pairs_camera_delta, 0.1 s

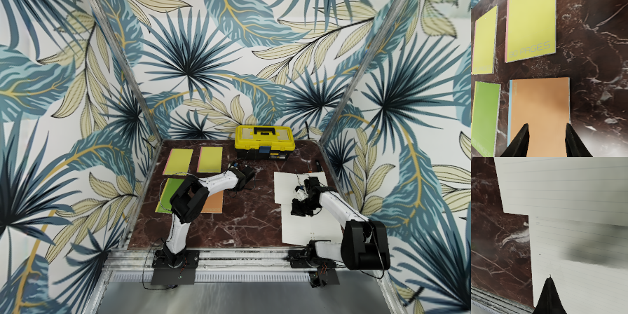R 287 282 880, -36 56 75, 93 30 22, 0. L -69 141 961, -43 7 90, 86 33 39, 39. Camera 906, 1 -63 -78

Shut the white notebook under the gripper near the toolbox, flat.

R: position x=+0 y=+0 z=+0 grip=+1 | L: position x=-1 y=+0 z=-2 rotation rx=-0.2 ry=-0.5 rz=-0.6 grip=+1
